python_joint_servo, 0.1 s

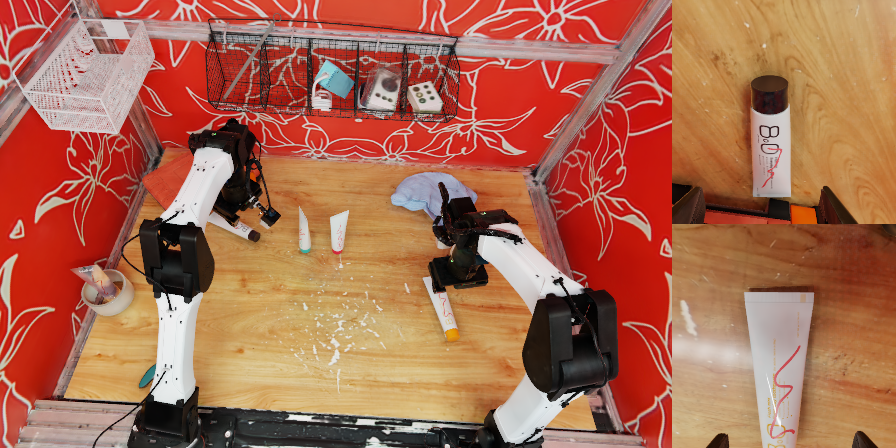R joints 14 102 77 -66 1 0, 312 -236 79, 0 -2 -100, 21 -98 2, 66. L joints -6 136 133 -83 -4 113, 467 264 97, 6 5 -100, -87 49 -2, 61. Camera -85 25 883, 56 1 -83, 5 -100 3
right.servo_j([0.240, 1.776, 1.345, -1.147, 0.020, 0.007])
right.gripper.move(0.066)
left.servo_j([-0.100, 2.377, 2.316, -1.454, -0.062, 1.977])
left.gripper.move(0.061)

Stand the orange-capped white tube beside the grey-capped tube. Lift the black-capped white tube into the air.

right.servo_j([0.240, 1.813, 1.404, -1.258, -0.001, 0.015])
left.servo_j([-0.084, 2.463, 2.409, -1.519, -0.011, 1.975])
left.gripper.move(0.060)
